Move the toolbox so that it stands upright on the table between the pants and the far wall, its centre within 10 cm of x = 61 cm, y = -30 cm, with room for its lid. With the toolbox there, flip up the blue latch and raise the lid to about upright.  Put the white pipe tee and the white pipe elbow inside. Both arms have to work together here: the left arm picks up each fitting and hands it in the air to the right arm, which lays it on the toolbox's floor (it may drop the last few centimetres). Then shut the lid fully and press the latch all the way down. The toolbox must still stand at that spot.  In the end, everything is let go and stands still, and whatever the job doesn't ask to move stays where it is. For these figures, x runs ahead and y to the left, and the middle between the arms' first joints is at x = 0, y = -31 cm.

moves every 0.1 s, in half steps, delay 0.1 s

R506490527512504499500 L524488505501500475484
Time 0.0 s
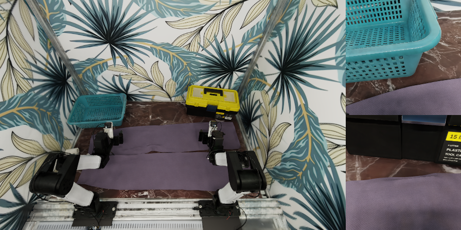C550 R560702385502540592600500498093 L411700383492537592599511505093

R512480555524508497500 L548476509502500449484
R520468586540512495500 L574458512501498423471
R526444605555516495500 L592436517502496406479
R531430601567520495500 L597426512498494397469
R537424591576522495500 L595432504490494391479
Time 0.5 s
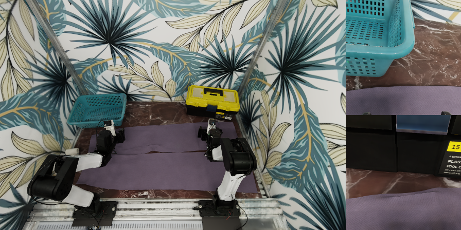C550 R561705396506530595600499494093 L422696385504539592597478505052

R531430558559518496500 L593440492479494390470
R523436529543512496500 L593442484473494391480
R515436510530508498500 L590440479470494396473
R512450507520506498500 L582440474470494402482
R510468505514504498500 L553458481476494432500
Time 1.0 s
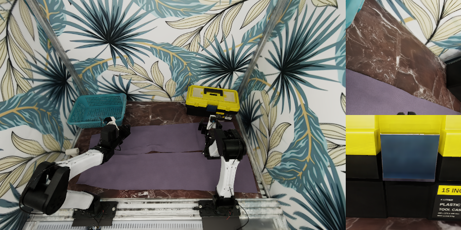C550 R564700406513506599599500487093 L440685384526539588565426513002

R510478505510504499500 L528474490484496457500
R507480504508504498500 L512482497491496477500
R507484504506504498500 L508482500496498487500
R507484504506504498500 L507476502502500491500
R507486504506502498500 L507472504505500495500
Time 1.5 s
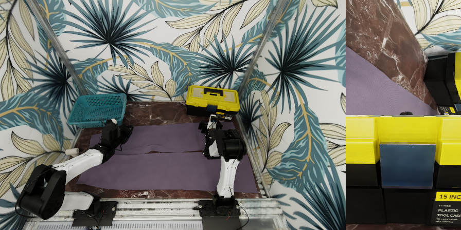C550 R564699406514504599599500486093 L444685381532542585547415524000

R507486504506502498500 L505472505505500495500
R505486505506502498500 L505472505505500496500
R505486505506502498500 L505472505505500496500
R505486505506502498500 L505470505507500496500
R505486505506502498500 L505470505507502496500
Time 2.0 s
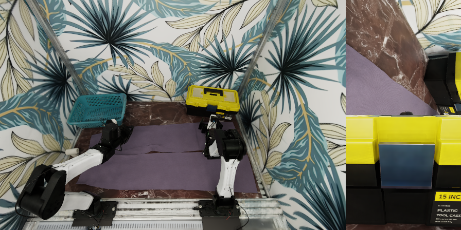C550 R564698406514504599599500486093 L444685381532542585547415525000

R505484505506502498500 L507470504507502496500
R505488505 L507470504507502496500
R505492503 L505470505507500496500
R504494501 L505470505507500496500
R504496501 L505470505507500496500
R504496501 L505470505507500496500
R504496501 L505470505507502496500
R502496501 L505472505507502496500
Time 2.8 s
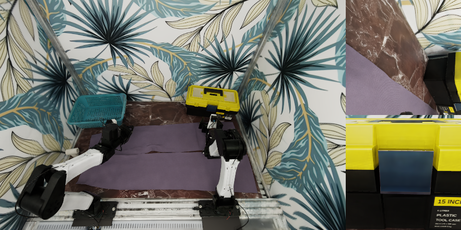C550 R565697406514502599599500486093 L444685381532542585547415524000

R502496501 L505472505507500496500
R502496501 L504472505507500496500
R502496501 L504472505507500496500
R502496501 L504472505507500496500
L504472505508500498500
L504472505508500498500
L504472505508500498500
L504472505508502498500
R502500516 L504472505507502496500
R505500532498502501500 L503476503506502498500
R507502546 L503482503
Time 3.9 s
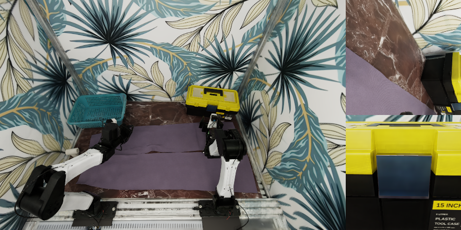C550 R565695408515499599599500485093 L445683381533541585546414523000

R507520548488502501500 L501484504
R508536541484500501500 L501484504
R506542536482500501500 L501486502
R505542532484500501500 L501488502
R502540529486498502500 L501488502
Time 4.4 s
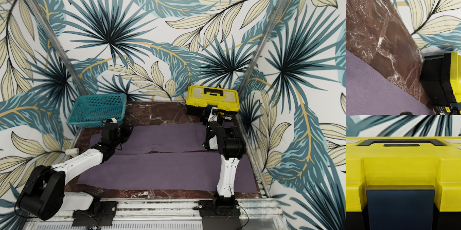C550 R567692417517498598599500483093 L445683382533540585546414523000

R501536527488498501500 L501488502
R501536527488498501500 L501488502
R501532527488498501500 L501488502
R500532529488496501500 L501488502
R497532520488496501500 L501488502
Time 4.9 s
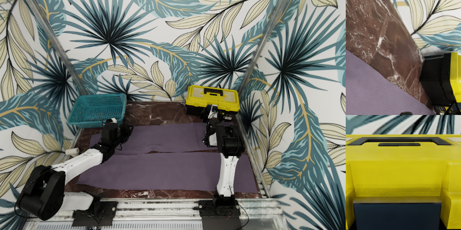C550 R569693423518499598598500482093 L445683382533540585546414523000

R497534511490496501500 L501490502
R495534505490496501491 L500496500
R495532504490496501491
R495530505490496501482 L499504498
R495528505490496503482
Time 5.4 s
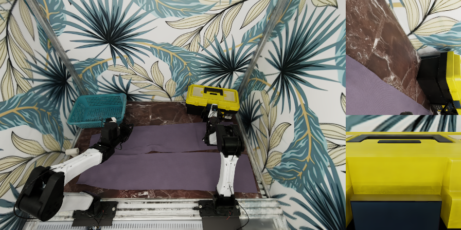C550 R569693424518500598598500482082 L445681382534539586545413521000

R495526505492496502482
R495526504492496502482 L499504498
R495526504492496502482 L499504498
R497526503492498502482 L500504500
R497526503492498502491 L500504500
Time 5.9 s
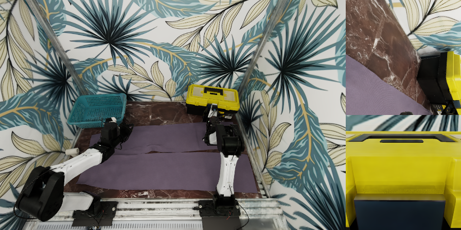C550 R569693425517500599599500483060 L445681382534539586545413521000

R497526503492498500491
R497526503492498500491
R497526503492498502490
R497526503492498502490
R497526503492498502490
R497526503492498502490
R497526503492498502490
R498526501492498500490
R498526501492498500490
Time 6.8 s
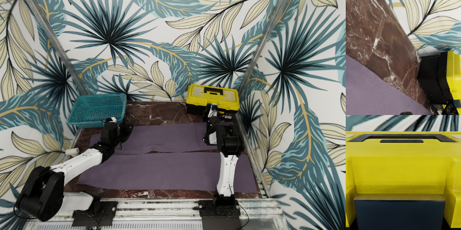C550 R569694425517500599599500483060 L445681382534539586546414521000

R498524499492498500490
R498524499492498502490
R498524499492498500490
R498524499492498500490
R498526499492498500490
R498526499492498500490
R498526499492498500490
R498524499492498500490
R498524499492498500490
R498524499492498502490
R498524499492498502490
R498524499492498500490
R498524499492498500490
R498524499492498502490
R498524499492498500490
R498524499492498500490
R498524499492498500490
R467522495492494502490
R440520492492490502490
R414518489494486502490
R390516486494482502490
R371514485496478499490
R362512481496474501490
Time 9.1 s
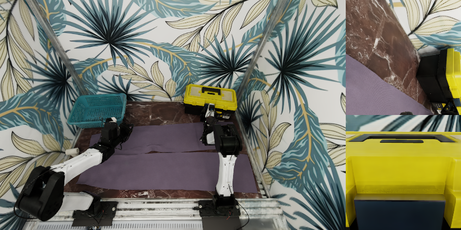C550 R563693425517500599599499483060 L445681382534539586546414521000

R363510481496472501490
R369508479496474501490
R376506479499476502490
R379504478499478502490
R379502476499478502490
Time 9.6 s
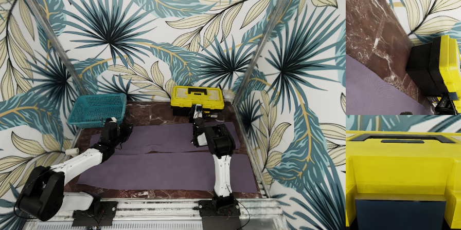C550 R542693423506500600600498494060 L445681382534539586546414521000

R379502476499480504490
R380502474499482504490
R382500473499484504490
R387500470499486504490
R389500467499488504490
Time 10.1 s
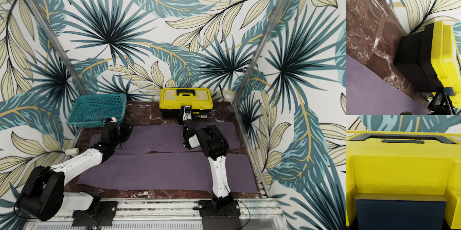C550 R523693420499500600600497501060 L445681382534539586546414521000

R393500466499490504490
R395500466499492504490
R398500463499494504490
R400502462499494504490
R427500471499494504490
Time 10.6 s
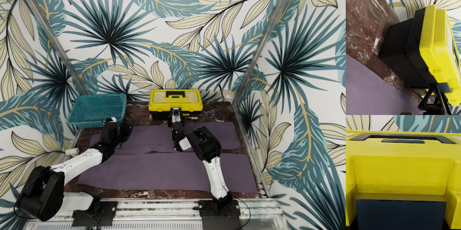C550 R506693415498500600600497502060 L445681382534539586546414521000

R453500480499494504490
R473500487499494504490
R481500491501496504490
R481500491501496504490
R481500491499496504490
R481500491499496504490
R481500491499496504490
R481500491499496504490
R481500491499496504490
R481500491499496504490
R483502490499496504490
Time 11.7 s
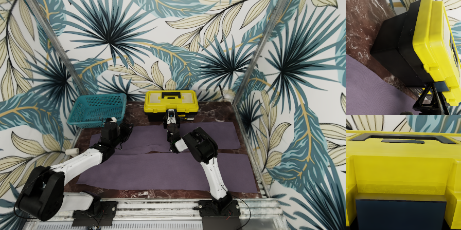C550 R501693413497500600600497503060 L445681382534539586546414521000

R485500492501494504490
R485502492501494504490
R488502493501494504490
R488500493501494504490
R488500493501494504490
R488500493501494504490
R488500493501494504490
R488500493501494504490
R488502493501494504490
R488500493501494504490
R490500495501496504490
R493500496
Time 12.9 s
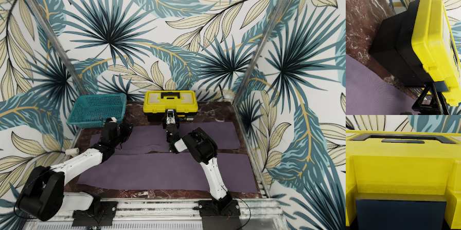C550 R500693412497500600600497503060 L445681382534539586546414521000

R495500495
R495500497
R495500497
R496500493484496502490
R494498487468496503490
R496498485452496501490
R496498480444498501490
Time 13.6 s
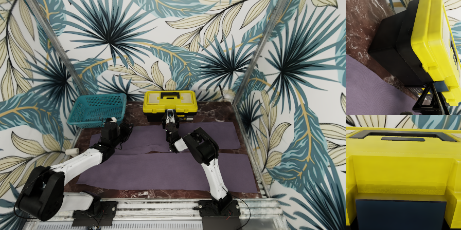C550 R499693412496507600600497504060 L445681382534539586546414521000

R499496482442498502490
R499494484442498500490
R503492480440498501490
R505492480440498501490
R508490477440498501490
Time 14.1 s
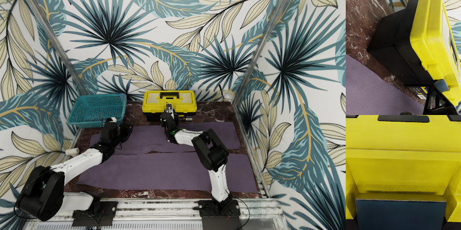C550 R498692410498539592600497504060 L445681382534539586546414521000

R512488476440496501490
R516488475437496499490
R516486477439498499490
R516486483441500498490
R518484484443500498490
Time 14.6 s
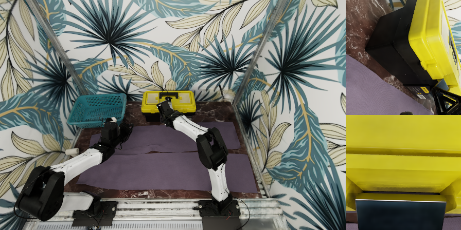C550 R497689407498569572600498505060 L445681382534539586546414521000

R520484484443500498490
R524482481443498498490
R526486482458498498490
R529490479473498499490
R529492479485498498490
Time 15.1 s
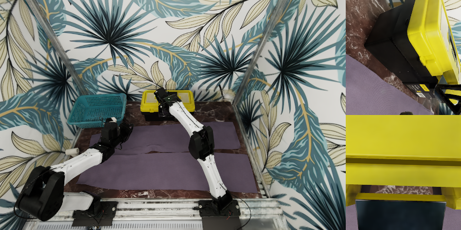C550 R495687407498587549600499505060 L445681382534539586546414521000

R529492484489500499490
R527492486490500501490
R527492486490500501490
R527492486490500501490
R527492486492500500490
R527492486490500501490
R522492483492498500490
R522492483492498500490
R522492483492498500490
R521492486492498500490
R521492486492498500490
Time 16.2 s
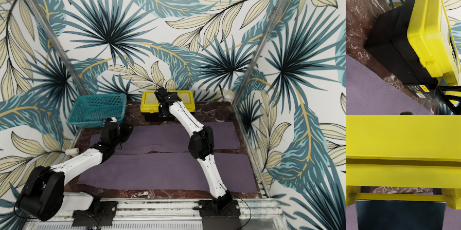C550 R495687406498588548600499506060 L445681382534539586546414521000

R520492488492500500490
R518492491494500500490
R516492491
R515494494
R515494494
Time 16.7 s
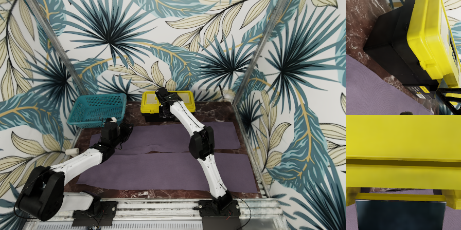C550 R496687405498589546600499507060 L445681382534539586546414521000

R515492494
R515492494
R515494494
R515494494
R515494494496502499528
R515494494496502499528
R516490499499502498519
R516484512507502496500
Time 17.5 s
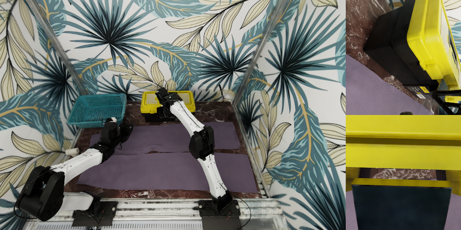C550 R496688402496591540600501507087 L445681382534539586546414521000

R516480518511502495500
R518480520511502495500
R519480522511502495500
R519480522513502494500
R520470503524502495500
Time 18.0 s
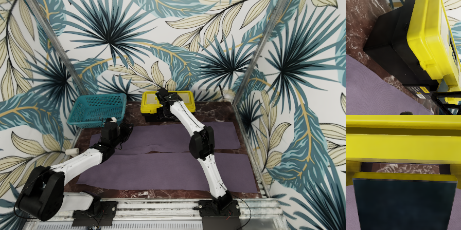C550 R496689401495592539600503507087 L445681382534539586546414521000

R521460486534502495500
R522438475548502495505
R506404492566500500505
R495404512579484484500
R496420530582474466500
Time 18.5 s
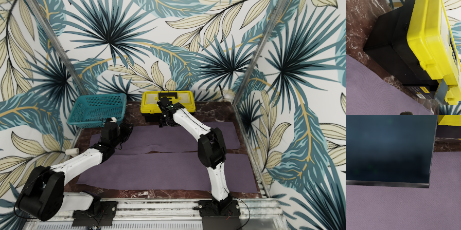C550 R500690389497589545600498509091 L445681382534539586546414521000

R501442546582464445500
R505452553583458433500
R507446554583456426500
R505430555585454426500
R501416554587454427500
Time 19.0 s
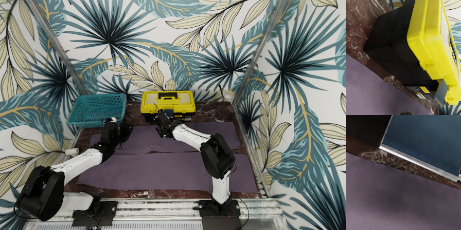C550 R499695388503570571586462534091 L445681382534539586546414521000

R498408551589454427500
R496408545589456427500
R495406541588456429500
R494404537588456429500
R493414533586456430500
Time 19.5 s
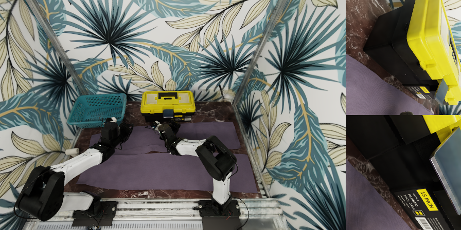C550 R498696391495540592544419538091 L445681382534539586546414521000

R493428527580458431500
R500434523577462434500
R502428520564476455500
R502424514549488476500
R503430512537498491500
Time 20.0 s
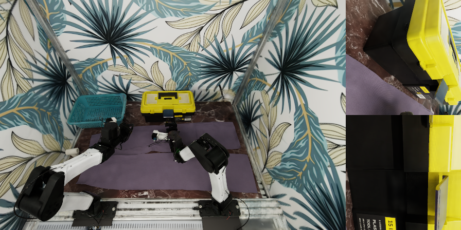C550 R496695394475515596501401516091 L445681382534539586546414521000

R511444509526504497500
R515456508520508498500
R517464508516510499500
R519466509517510501500
R522466510515510502500
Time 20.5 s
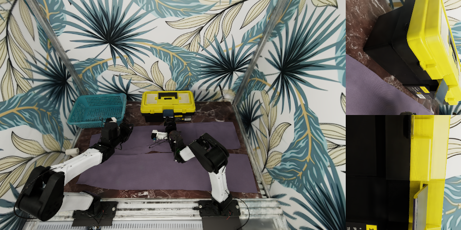C550 R495691394471509595498400509091 L445681382534539586546414521000

R521468509515510502500
R519470509515510500500
R519470509515512500500
R519470509515512500500
R519470509513512501500
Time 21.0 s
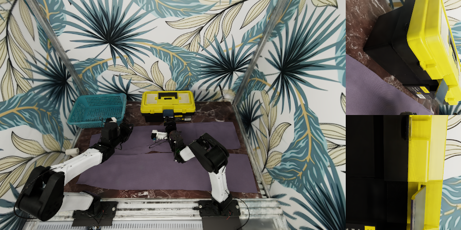C550 R494690394471508595498400508091 L445681382534539586546414521000

R522470510513512502500
R522470510513512502500
R522470510513512502500
R522470510513512502500
R522470510513512502500
R519472507513510501500
R517478508511510501500
R512486505506508500500
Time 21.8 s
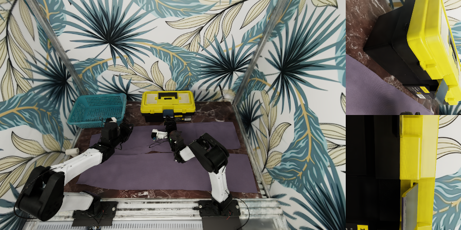C550 R495688395472505596498400504091 L445681382534539586546414521000

R509492504504506501500
R507494504
R507496504
R507498502
R507498502
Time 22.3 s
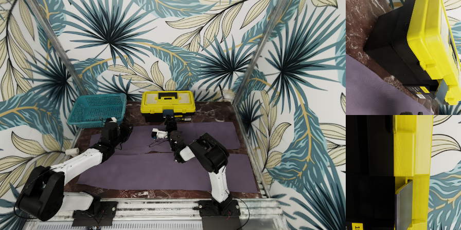C550 R496687395473503596499400503091 L445681382534539586546414521000

R507498502
R507498502
R507500502
R505498519 L511498518497494490505
R504496534 L525498537493490481500
R502492549 L538492554492486473500
R499492554 L540472568495482468500
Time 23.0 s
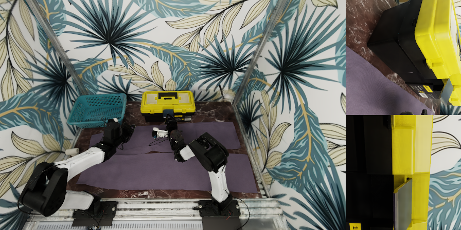C550 R497686397475502597499400502091 L448685383534543584543414527000

R494496552 L538460568498478465500
R491502550 L536460569498476465500
R492494529499496496495 L536466569496476466500
R492484509501496496495 L534470569496476466500
R493476496503498497490 L521474550499482473500
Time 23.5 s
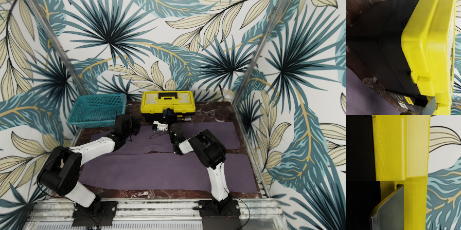C550 R497685406477501597500400501089 L457683395533542585524410535000

R494466493506498498490 L508478529499486484500
R499456496506498498490 L498480513501490489500
R499448496504500501490 L499480511504494493500
R499450496504500501490 L499480511505496495500
R499460498504500501490 L499480511505496496500
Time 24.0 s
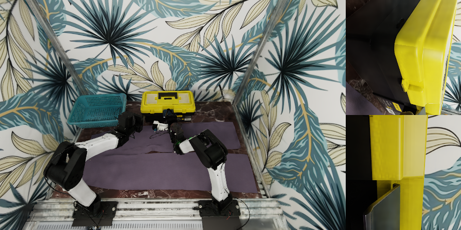C550 R497683406476501597498400500070 L458683399532541585515409538000

R498472499502500501490 L499480511505496496500
R498476499502500501490 L499480511505496496500
R498474499502500501490 L499480511505496496500
R498470499505500503490 L499480511505496496500
R498468499505500503490 L499480511505496496500
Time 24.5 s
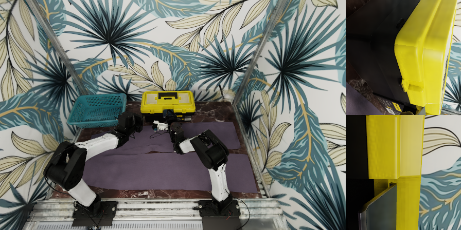C550 R497683406476502597497400502051 L458683399532541585515409538000

R498464499507500504490 L501480510505496496500
R498464499507500504490 L501482510
R498462499507500504490 L502486506
R498462499507500504490 L501492504
R498462499507500504490 L503494503
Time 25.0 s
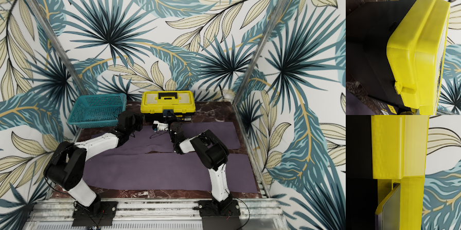C550 R497683406476503597497400502033 L458681400530540587514408537000

R498460499507500504490 L503494503
R498460499507500504490 L503494503
R498462499507500504490 L503494503
R498462499507500504490 L503494503
R498458499510500505492 L502496501
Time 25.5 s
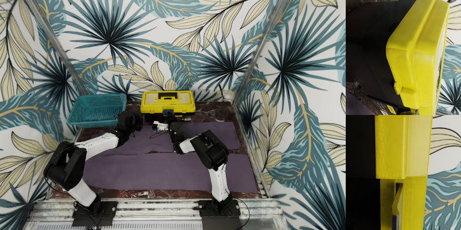C550 R497684406476504597496400503014 L458681400530539587513408537000

R498456499510500505494
R498456499510500507495
R498456499510500505495
R498464499507500504495
R498480499504500499495
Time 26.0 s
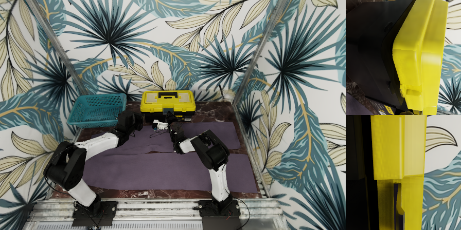C550 R497680406476500597499400500005 L458680400531539587513408536000

R498488501501500498495
R498492501499500498495
R497476503498500499505
R497462505
R496446509
R497436511498498499500
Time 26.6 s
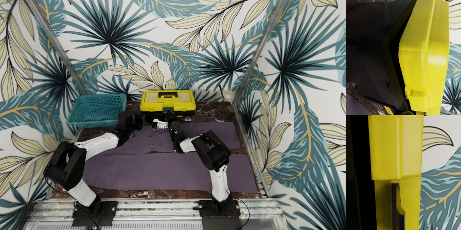C550 R497678406477500597499400500005 L458680400531539587513408536000

R496430516
R495428518500498500500
R491428521
R492422523
R495416524506496498500
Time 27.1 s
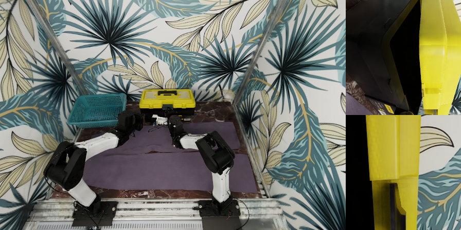C550 R496673409477505597499400505004 L458680400531539587513408536000

R496410524508498500500
R498418515508498500500
R500430506510498499500
R501442502510498499500
R502444499512498499500
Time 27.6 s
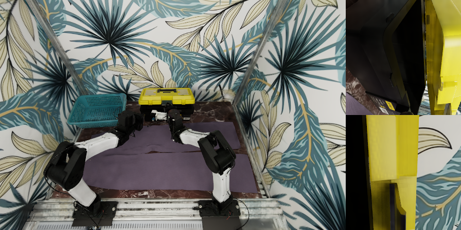C550 R495668412476508597499400508004 L458680400531539587513408536000

R500444500512498499500
R502444499512498499500
R502444499512498499500
R502444499512498499500
R502444499512498499500
R502444499512498499500
R500446500512498499500
R500450500513498501500
R498460501510498499500
